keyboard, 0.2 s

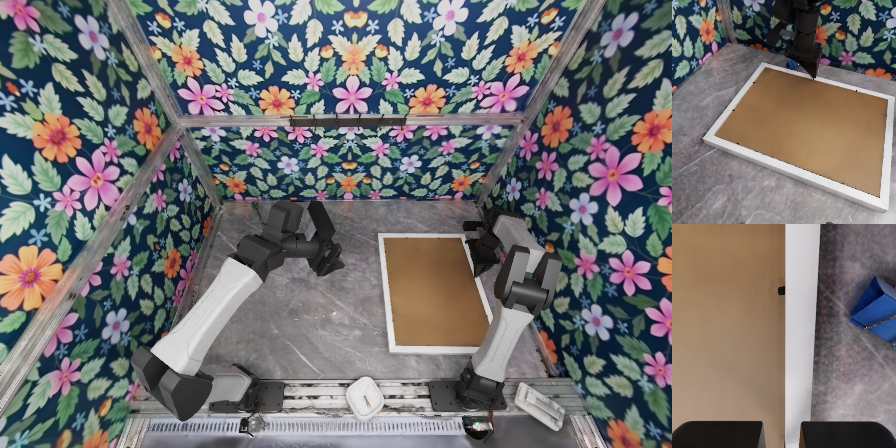R 477 857 457, 0 100 1, 100 0 -2, 0. L -7 610 378, 82 49 31, 36 -2 -93, 58. Camera 903, -1 78 63, 100 1 0

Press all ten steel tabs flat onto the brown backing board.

R> a12 s1 e1 j3 L> x1
